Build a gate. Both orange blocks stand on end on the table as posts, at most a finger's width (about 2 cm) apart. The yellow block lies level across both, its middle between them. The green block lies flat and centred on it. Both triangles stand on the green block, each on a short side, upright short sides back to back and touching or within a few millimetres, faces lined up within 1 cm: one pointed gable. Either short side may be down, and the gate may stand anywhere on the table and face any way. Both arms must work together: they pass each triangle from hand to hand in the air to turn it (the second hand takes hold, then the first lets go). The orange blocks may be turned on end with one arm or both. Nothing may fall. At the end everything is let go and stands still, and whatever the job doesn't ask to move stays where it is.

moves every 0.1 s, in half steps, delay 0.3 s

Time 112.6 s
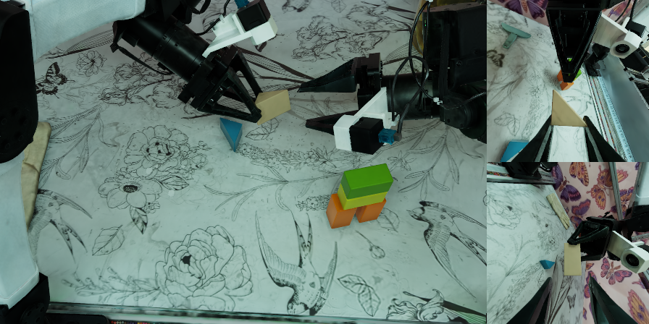C558 R522627349405530513480415549050 L507629346580547462483458411041

hold
hold
hold
hold
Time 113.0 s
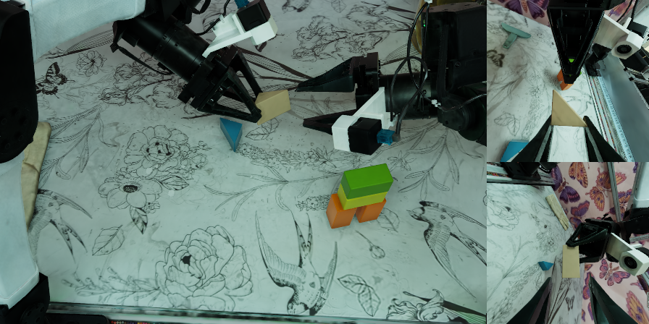C558 R521626349405529513480414548050 L507629346580547462483458411041

hold
R491500506502502500500
R478500510502504500500
R469504512
R466510518500506498500
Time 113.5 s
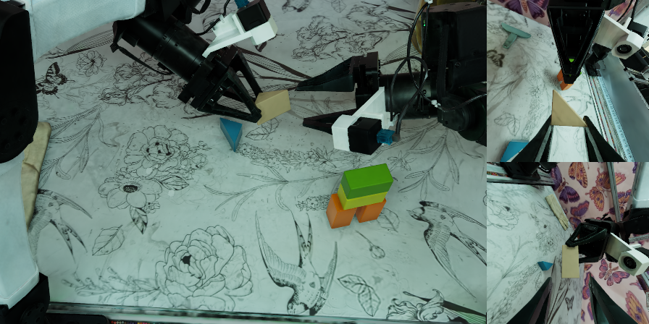C558 R521626349405528513481414547050 L507629346580547462483458411041

R468516520499508496500
R468516520501508496500
R471514521501508496500
R473510523502508498500
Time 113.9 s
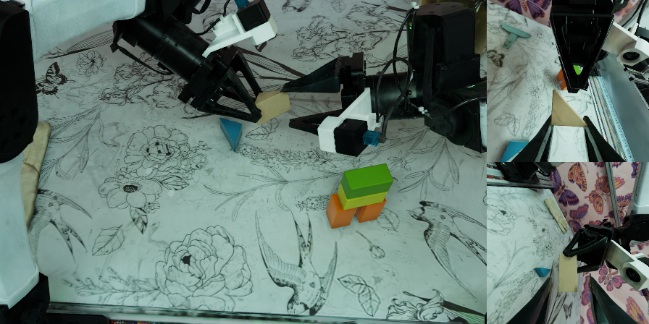C558 R516626348404527511481414547050 L507629346580547462483458411041

R480510520502508498500
R484506519502506498500
R490502518502506498500
R497502518502506498500
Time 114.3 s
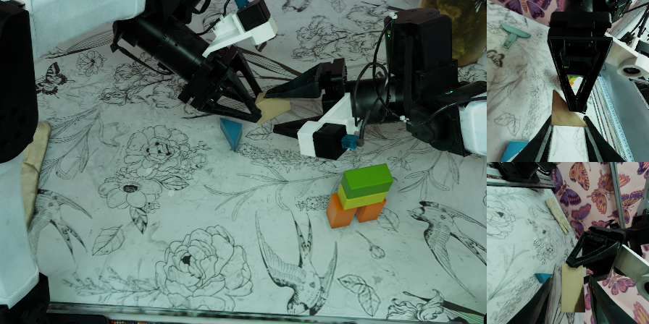C558 R511628348405528510480415548050 L507629346580547462483458411041

R499500518504506499500
R499498518505506497500
R499500518503506496500
R499500516503506496500
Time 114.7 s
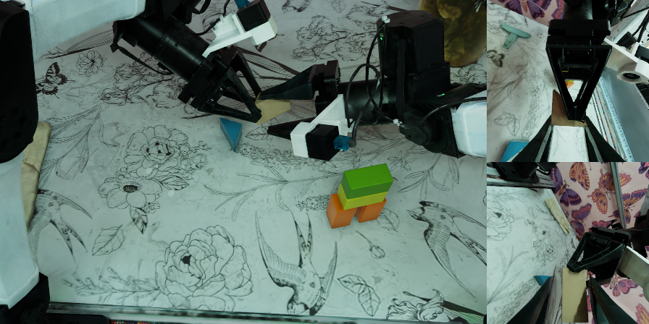C558 R509629349405528510480415548050 L507629346580547462483458411041

R499498514502506498500
R498496510
R498496508
R499496506
